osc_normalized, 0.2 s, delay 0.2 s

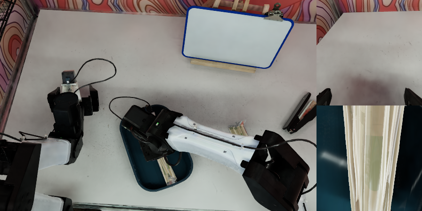R 216 63 22, 10 4 -99, 42 -91 1, 23. L 370 331 74, 87 24 -42, 21 -97 -11, 91. Camera -14 58 838, 42 2 -91, 7 -100 1

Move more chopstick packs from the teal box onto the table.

[0.003, -0.001, 0.015, -0.003, -0.010, 0.008, 0.61, 0.000, 0.000, 0.000, 0.000, 0.000, 0.000, -1.00]
